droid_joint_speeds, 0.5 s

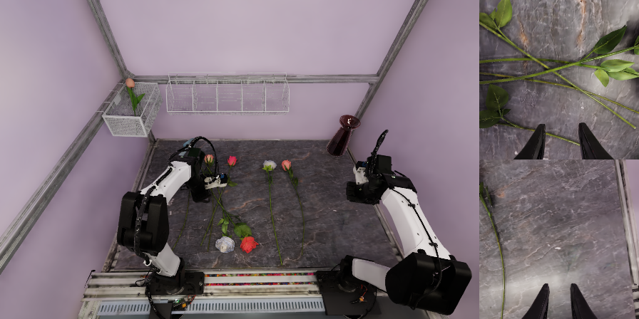R joints -13 66 58 -58 0 -3, 260 -362 173, 40 -8 -91, -18 -98 1, 24. L joints -11 92 69 -60 11 60, 297 214 111, 7 -21 -98, -95 -32 0, 34. Camera -154 86 866, 66 -2 -75, -1 -100 1

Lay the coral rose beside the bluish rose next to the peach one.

[0.00, 0.00, 0.00, 0.00, 0.00, 0.00, 0.74, -0.17, 0.09, 0.08, -0.13, 0.09, 0.56, 0.63]
